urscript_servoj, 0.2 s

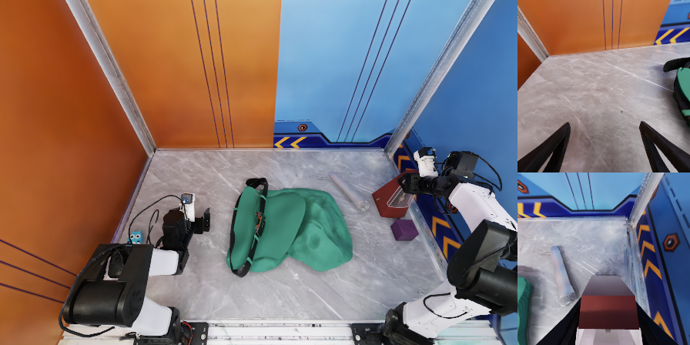R joints -27 99 75 -26 -19 -19, 435 -464 163, 70 1 -71, 0 -100 -1, 54. L joints -1 90 18 48 1 4, 374 296 68, 91 -3 -40, -6 -100 -7, 92. Camera -60 57 793, 65 1 -76, 0 -100 0
servoj([-0.4727, 1.7242, 1.3175, -0.4602, -0.3339, -0.3392]) # right
rq_move(105) # right
servoj([-0.0182, 1.5724, 0.3172, 0.8334, 0.0135, 0.0719]) # left
rq_move(0) # left

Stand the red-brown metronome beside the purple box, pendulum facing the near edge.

servoj([-0.4733, 1.7235, 1.3169, -0.4528, -0.3303, -0.3424]) # right
rq_move(10) # right
